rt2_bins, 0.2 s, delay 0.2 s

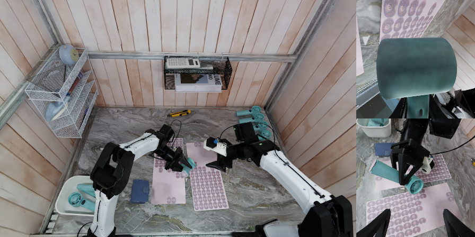R 289 -112 195, 23 70 -67, 97 -20 12, 80. L 270 -23 115, -41 -80 -44, 47 -60 65, 23. Camera -93 48 896, 64 -3 -76, -2 -100 3

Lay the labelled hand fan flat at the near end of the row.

0 132 121 112 134 128 139 38 127 119 126 122 123 119 255
